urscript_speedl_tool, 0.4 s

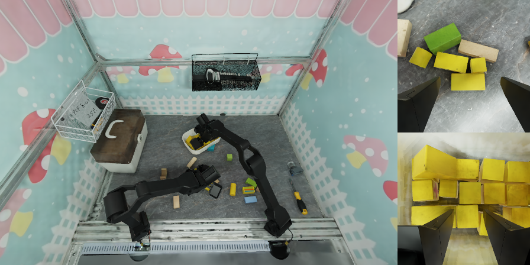R 31 839 596, -22 93 30, 81 0 59, 37. L 38 814 327, 24 87 44, 87 0 -49, 73. Camera 887, 1 78 62, 100 -1 0

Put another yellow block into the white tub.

speedl(in_tool([-0.004, 0.001, -0.081, 0.02, -0.01, -0.05]), a=5) # right
rq_move(146) # right
speedl(in_tool([0.000, 0.000, 0.000, 0.00, 0.00, -0.01]), a=5) # left
rq_move(36) # left
